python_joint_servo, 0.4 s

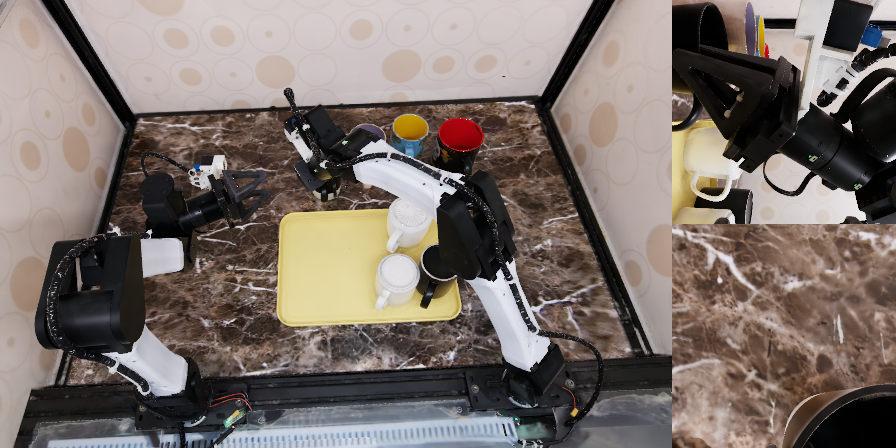R joints 41 134 116 -36 5 2, 463 74 98, 50 33 -80, 59 -81 4, 10. L joints 2 97 35 56 66 -86, 366 163 182, 43 -90 -4, 3 -2 100, 49. Camera -111 33 837, 51 -1 -86, -5 -100 -2
right.servo_j([0.713, 2.333, 2.028, -0.622, 0.088, 0.038])
right.gripper.move(0.010)
left.servo_j([0.031, 1.688, 0.617, 0.973, 1.157, -1.499])
left.gripper.move(0.049)

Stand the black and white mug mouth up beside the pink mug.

right.servo_j([0.697, 2.341, 2.015, -0.577, 0.091, -0.004])
right.gripper.move(0.000)
left.servo_j([0.031, 1.683, 0.617, 0.954, 1.156, -1.485])
left.gripper.move(0.050)
